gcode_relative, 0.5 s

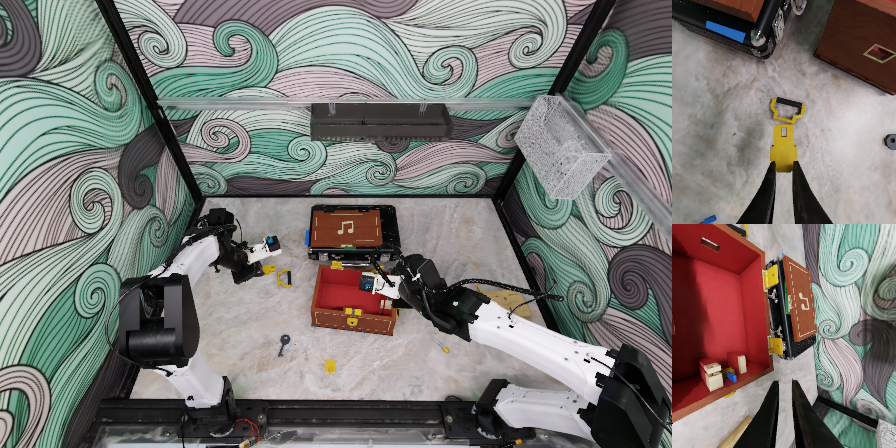R 289 -95 180, 75 27 -60, 65 -14 75, 15. L 352 262 100, 26 -37 -89, -91 -39 -10, 17. Camera -139 40 871, 65 1 -76, 0 -100 0

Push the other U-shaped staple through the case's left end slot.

T1 G91 G1 X0.0 Y0.0 Z0.0 A0.0 B0.0 C0.0 S15.5
T2 G91 G1 X25.9 Y10.2 Z-19.8 A6.2 B3.4 C-7.5 S0.0
